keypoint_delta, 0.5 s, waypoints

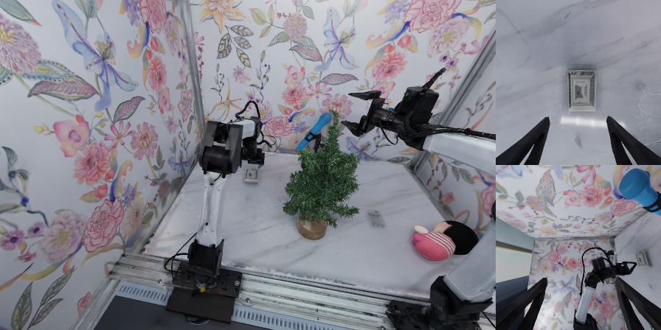R 343 260 674, -64 2 77, 0 100 -3, 93. L 9 558 751, 2 95 31, 99 1 -10, 80. Camera 653, 0 59 80, 100 0 0

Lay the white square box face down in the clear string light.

R500500500500496500500505500 L502486496507498503498500502
